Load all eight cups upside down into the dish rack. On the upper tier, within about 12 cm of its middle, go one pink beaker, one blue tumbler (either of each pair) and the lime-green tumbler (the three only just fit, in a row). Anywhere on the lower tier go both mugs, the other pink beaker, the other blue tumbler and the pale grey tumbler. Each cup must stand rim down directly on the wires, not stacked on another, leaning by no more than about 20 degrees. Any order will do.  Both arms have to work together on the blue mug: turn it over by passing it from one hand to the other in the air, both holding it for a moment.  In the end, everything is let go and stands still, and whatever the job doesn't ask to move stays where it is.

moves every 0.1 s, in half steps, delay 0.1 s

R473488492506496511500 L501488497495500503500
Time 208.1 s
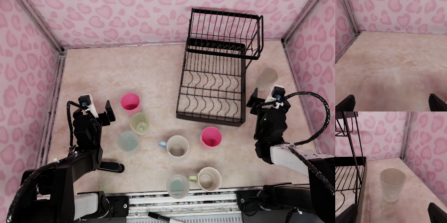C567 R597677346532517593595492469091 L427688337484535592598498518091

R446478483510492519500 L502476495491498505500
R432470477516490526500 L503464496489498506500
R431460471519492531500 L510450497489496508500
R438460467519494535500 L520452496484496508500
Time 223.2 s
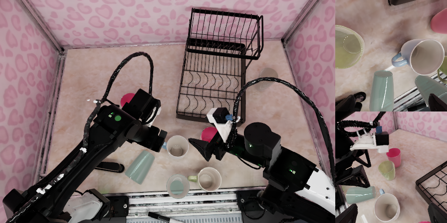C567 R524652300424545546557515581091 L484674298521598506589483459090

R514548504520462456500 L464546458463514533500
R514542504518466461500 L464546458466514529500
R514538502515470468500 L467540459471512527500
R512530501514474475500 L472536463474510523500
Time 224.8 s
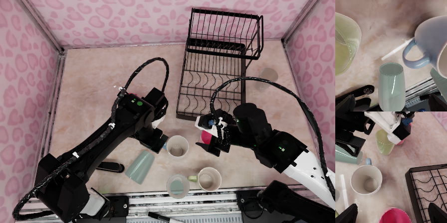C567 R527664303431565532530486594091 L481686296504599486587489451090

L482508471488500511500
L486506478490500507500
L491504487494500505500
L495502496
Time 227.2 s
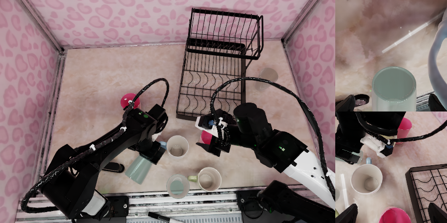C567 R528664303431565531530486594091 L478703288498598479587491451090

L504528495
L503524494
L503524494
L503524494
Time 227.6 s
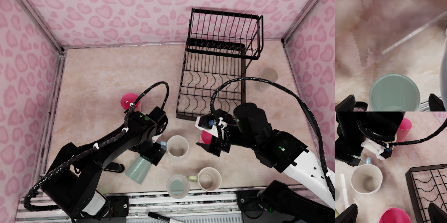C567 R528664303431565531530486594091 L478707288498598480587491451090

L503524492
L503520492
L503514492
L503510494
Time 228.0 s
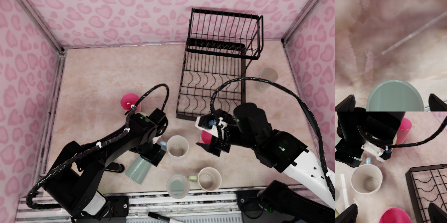C567 R528664303431565531530486594091 L478709288498598480587491451090

L501508493
L501506493
L500506491
L501506493
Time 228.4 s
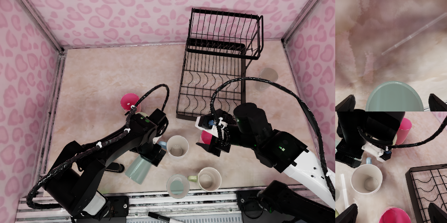C567 R528664303431565531530486594091 L478709288499598480587491451090

L502504495
hold
hold
hold
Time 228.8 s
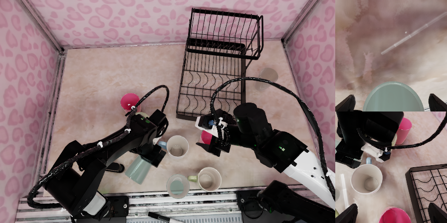C567 R528664303431565531530486594091 L479710287499598479587491452090

hold
hold
L500500500500500500460
L500500500500500500460
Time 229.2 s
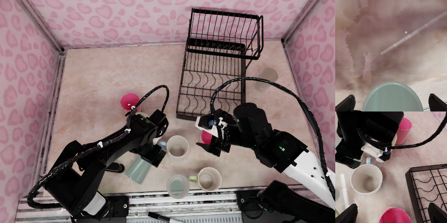C567 R528664303431565531530486594091 L479710287499598479587491452073

L500500500500500500460
L499500498500500500460
L497500499500500500460
L497500499500500500460
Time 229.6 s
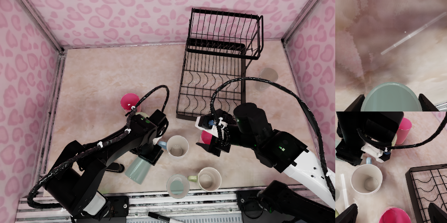C567 R528664303431565531530486594091 L479710287499598479587490452065

L499480498
R501500502497498499500 L499460498
R500502504 L498434496504500495490
R500504504496496497500 L502408499511498490490
R500504500496494497500 L504398495524498476490
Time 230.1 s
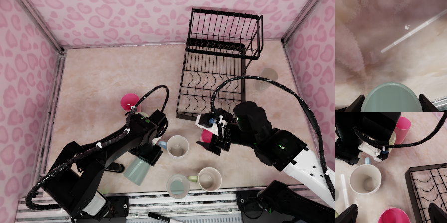C567 R528665304432566531530487594091 L478706286499598479587490452065

R499504498499492498500 L505402488531496468490
R500502496499494498500 L506418486533496464490
R499502494499494498500 L507434487533496464490
R499502494 L520434512534498462490
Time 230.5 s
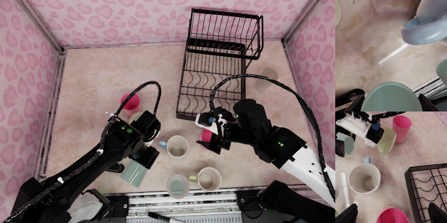C567 R528665305432567529529487595091 L478692283515599495586485451065

R497504495 L533428532538500460490
R498504496 L541422557535500464490
R499504498 L544420572531502468490
R499504498 L546416584531504473490
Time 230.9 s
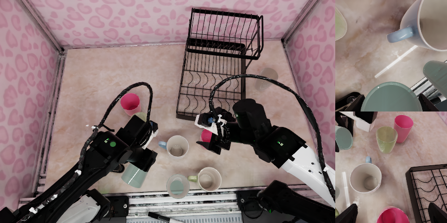C567 R528665304432567528527487595091 L481685286529595507584478450065

L543426573528504476490
L541432573526506480490
R499504498498498501500 L538434577523506483490
R499504498 L542426593525506483490
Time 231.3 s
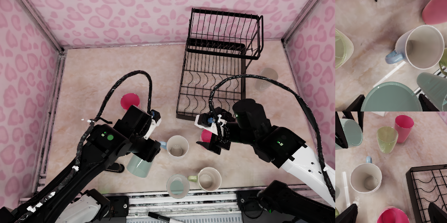C567 R528665304431567528527488596091 L486678295535592514582476448065

L536434576524506485490
L536438576524506485490
L537440582524506485490
L542436598526506484490
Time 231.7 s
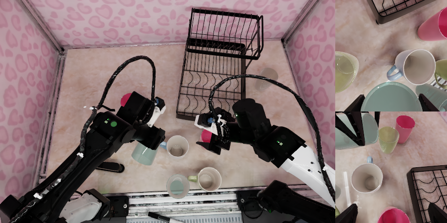C567 R527665304431567527526488596091 L490673304539590518580476446065

L534442582524506485490
L537442582526506484490
L538442586527506486490
R500504500499498498500 L545440603530506484490
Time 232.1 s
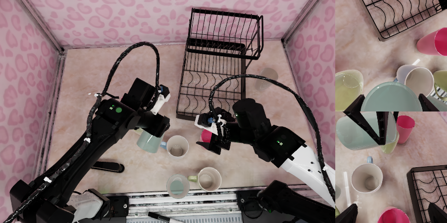C567 R527665304431567527526488596091 L493670313541589521579476444065

R500504500 L537446587528506485490
R500504500 L539448588529506482490
R499502498 L545446589531506481490
L555442604534506478490
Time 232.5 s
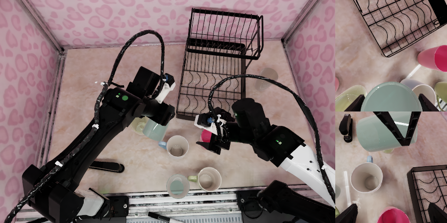C567 R527666304431567527525488596091 L499668324545586525578477442065

L547446589533504481490
L551444584535504477490
R499502498 L560440584541504474490
R498502496 L574434594543504471490
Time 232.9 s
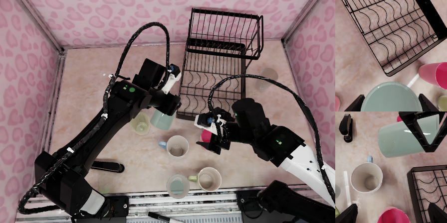C567 R527666304431567527525488596091 L504667333550581532576477439065

R498502496 L585430598549504465490
R500504496 L596422592551504460490
L584420573548504461490
R501504497 L582418570551502460490
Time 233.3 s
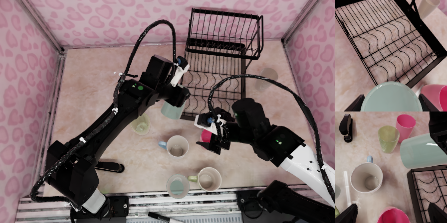C567 R527666304431567527525488596091 L515665343559569542573478435065

R500504496 L582422570553500459490
R500506496 L582426570556498457490
R497506495499500498500 L579424569561498457490
R497504495 L562426567564492458490
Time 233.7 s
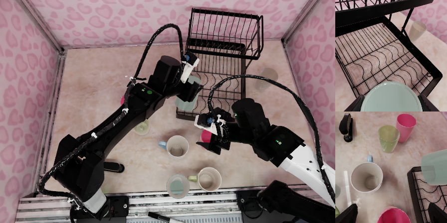C567 R527666304431568526525489596091 L526663349568553551569479430065

R497504495 L550420564568488457490
R497504495 L532434556571482463490
R497506495 L517446550573478466490
R497506495 L503454537563476474490
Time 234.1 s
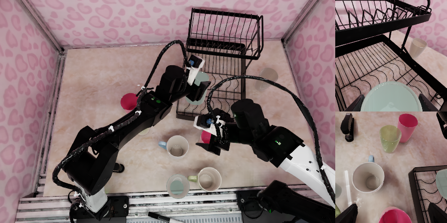C567 R527666303431568525524489596091 L531666354570533563570486430065

R499506498 L496452531553478481490
R499504498 L491440525546480485490
L492432523541482488490
L491440518535484489490
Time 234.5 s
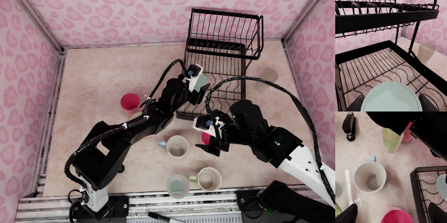C567 R526667302431568524523489597091 L531670356565523572575493434065

L492454515529486491490
L493464513528488492490
R501500502 L493470513526488493490
L495468512524488494490
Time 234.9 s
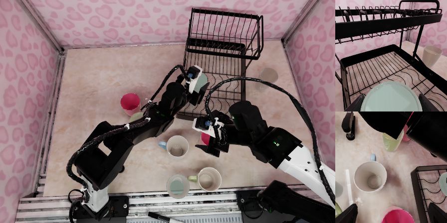C567 R527668302432569525524489596091 L530671356562520576578496437065

R499496503 L497460511523490492490
R498494501 L498450513523492492490
L498448513522494491490
L498450513520496492490
